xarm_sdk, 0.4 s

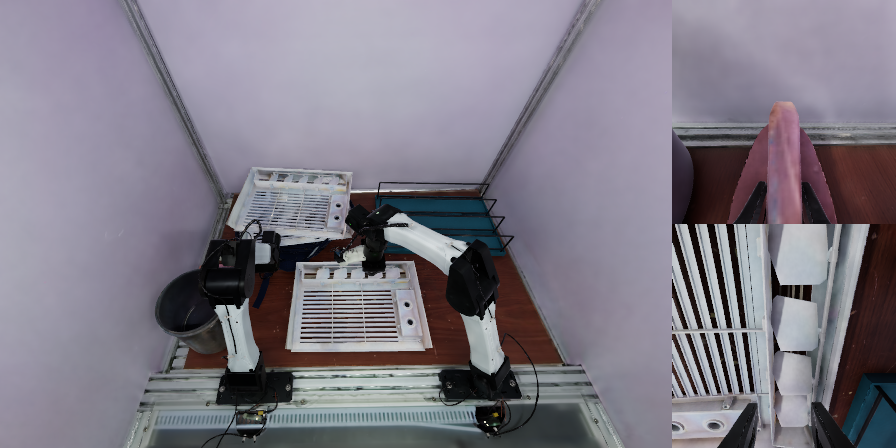R 318 -31 101, 3 1 -100, 100 -1 3, 35. L 348 457 58, 7 95 -31, 100 -6 5, 18. Camera -116 77 861, 63 0 -78, -1 -100 -1
right.set_servo_cartesian([318.4, -30.6, 101.0, 178.4, -0.8, 89.3])
right.set_gripper_position(342)
left.set_servo_cartesian([348.4, 457.0, 58.0, 171.7, -71.6, 94.6])
left.set_gripper_position(181)

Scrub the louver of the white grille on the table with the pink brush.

right.set_servo_cartesian([315.1, -30.6, 98.0, 179.3, -0.2, 89.6])
right.set_gripper_position(352)
left.set_servo_cartesian([342.1, 458.2, 55.2, 176.4, -72.2, 90.6])
left.set_gripper_position(0)
